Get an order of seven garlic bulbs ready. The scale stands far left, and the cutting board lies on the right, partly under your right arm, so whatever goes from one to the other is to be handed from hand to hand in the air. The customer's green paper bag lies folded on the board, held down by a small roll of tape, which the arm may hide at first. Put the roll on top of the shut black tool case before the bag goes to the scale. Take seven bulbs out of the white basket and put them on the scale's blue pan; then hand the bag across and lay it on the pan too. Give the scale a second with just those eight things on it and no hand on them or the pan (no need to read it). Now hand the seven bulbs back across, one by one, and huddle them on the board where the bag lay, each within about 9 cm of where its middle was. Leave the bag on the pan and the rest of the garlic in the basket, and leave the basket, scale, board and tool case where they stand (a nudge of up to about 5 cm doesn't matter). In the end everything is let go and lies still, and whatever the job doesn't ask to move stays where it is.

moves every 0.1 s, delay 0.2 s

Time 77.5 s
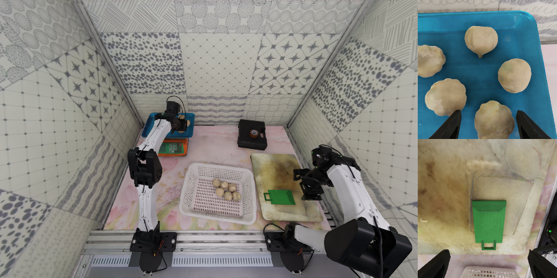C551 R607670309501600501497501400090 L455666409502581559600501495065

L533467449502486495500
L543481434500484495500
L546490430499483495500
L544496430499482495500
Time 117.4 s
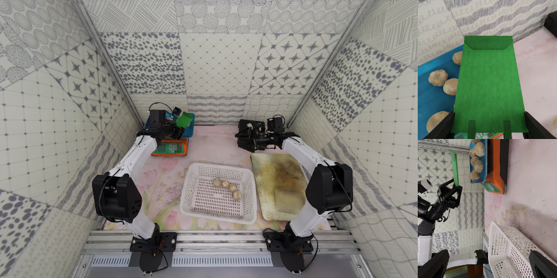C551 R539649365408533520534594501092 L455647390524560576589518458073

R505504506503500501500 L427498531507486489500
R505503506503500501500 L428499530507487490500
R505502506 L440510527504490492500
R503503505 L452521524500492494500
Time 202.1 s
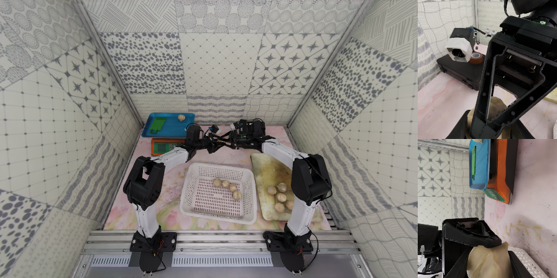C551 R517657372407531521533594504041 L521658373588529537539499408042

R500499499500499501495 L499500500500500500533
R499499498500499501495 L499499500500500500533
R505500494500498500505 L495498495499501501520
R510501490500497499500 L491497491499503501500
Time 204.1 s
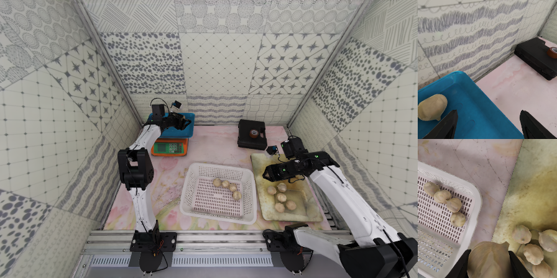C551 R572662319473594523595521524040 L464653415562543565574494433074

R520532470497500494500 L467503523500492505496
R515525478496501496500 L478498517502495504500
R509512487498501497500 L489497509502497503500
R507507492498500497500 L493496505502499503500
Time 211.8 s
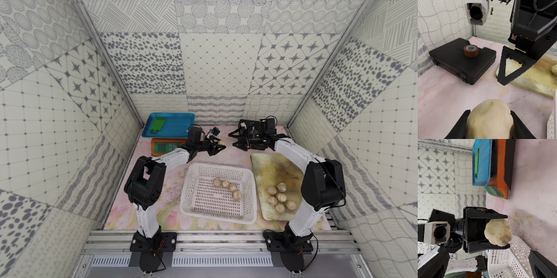C551 R531652369407530521532595504091 L522662371588533534538495407044

L501495503
L501497501
hold
hold
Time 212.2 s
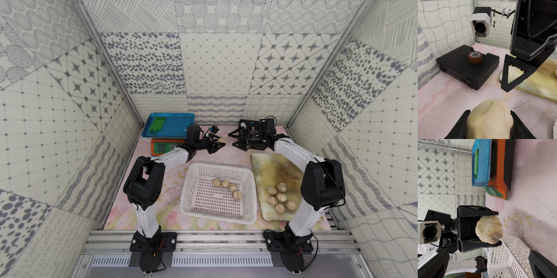C551 R530652369407531521532595504091 L521659373588529537539499408044

L501502499
hold
hold
hold
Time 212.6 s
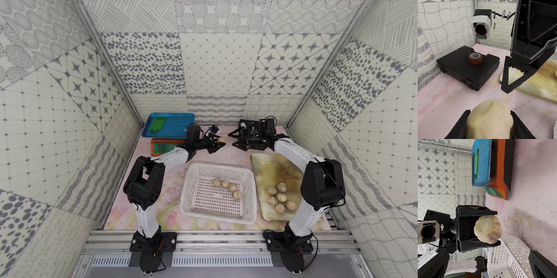C551 R530652369407531521532595504091 L521658373589528537539499408044

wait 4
R496500503
R492500505500502501500
R483503508
R475505510501503501500
R472508510
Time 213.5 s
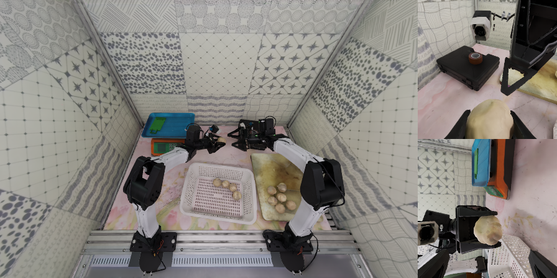C551 R529652369407530521532595504091 L521658373589528537539498408044

R472510510501502500500
R479508509501501500500
R485506508
R492500508502501500495
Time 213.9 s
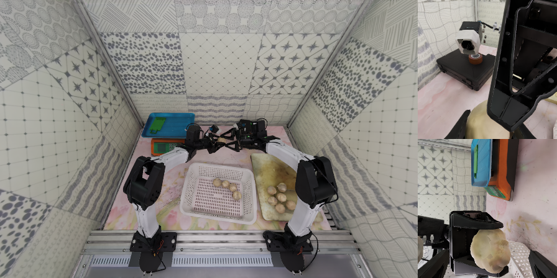C551 R519656370407531520532595503091 L521658373589528537539498408044

R496495507503501500495
R498493507503501500490
R498492507503501500490
R498492506503501501490
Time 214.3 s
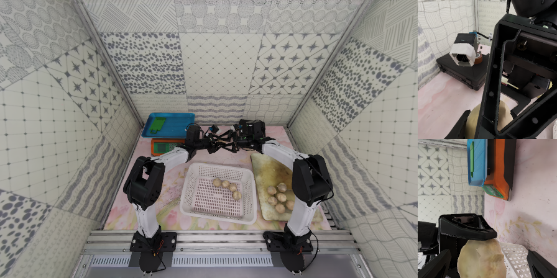C551 R517659370407532519533595502086 L521658373588529537539498408044

R499493506503501500490
R499495505502501500490
R500496504502500500490
R500499502501500500490
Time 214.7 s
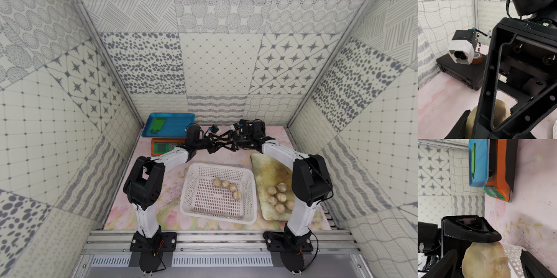C551 R516657371407531520532595503071 L521658373588529537539498408044

R500501500500500500490
R500501499500500500490
R500501499500500500490
R500501499500500500490
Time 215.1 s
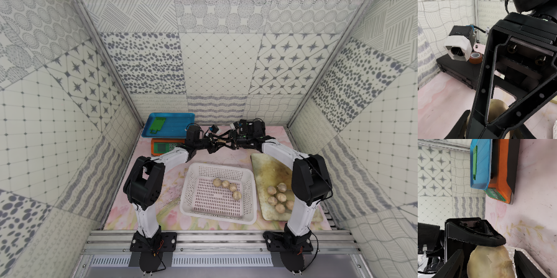C551 R516657372407531521532595504057 L521658373588529537539498408044

R500501499500500500490
R500501499500500500490
R500501499500500500490
R500501499500500500490
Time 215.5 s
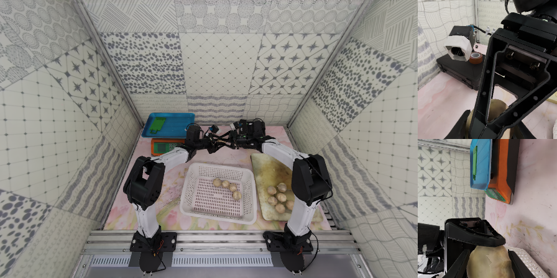C551 R516657372407531521532594504044 L521658373588529537539498408044

R500501499500500500495
R500501499500500500495 L499500500500501501532
R500501499500500500495 L499500500500501501532
R506501495500498499505 L494498496499502501519
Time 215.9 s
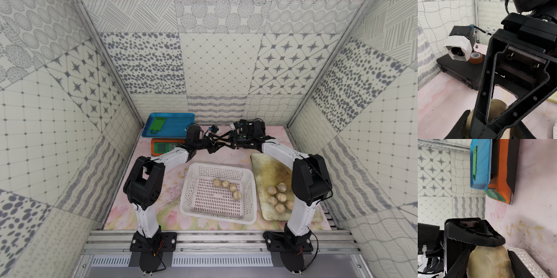C551 R516657372407531521532594504043 L521658373588529537539498408050

R512500492500497499500 L490498491499503501500
R529501484499497495500 L479491486
R543501475497497492500 L469481481
R563499462496499485500 L470479482501501500500
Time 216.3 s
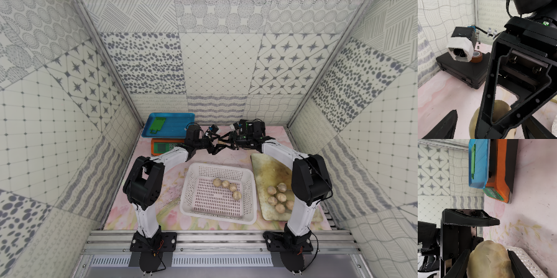C551 R517659371408532520534594504043 L520658373588530536539497408074

R572494449496500479500 L476482486501501499500
R575493440496501475500 L488495489
R576498436494501473500 L495507490497503501500
R577505436492502472500 L498512491497502501500
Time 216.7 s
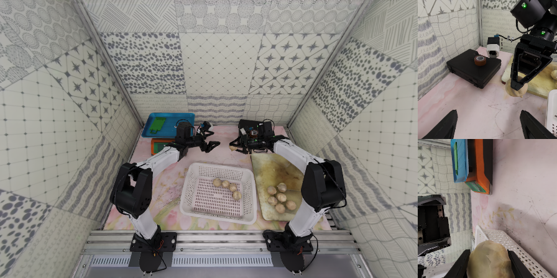C551 R535660363414546521548588500043 L511649371588527539540500409074

R577510436490503471500 L498510492497502501500
R577511436489503471500 L498509492
R575508435489503471500 L498506493
R575506436490502471500 L498505494
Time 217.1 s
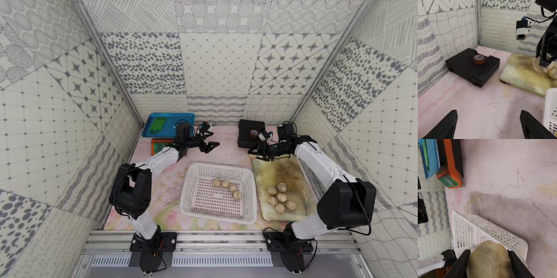C551 R558659349431568524569572494043 L511650370588528538540499408074

R575506436490502472500 L499502496
R574505438491502472500 L499499498
R573505440492502473500 L500498499
R566512444494501476500
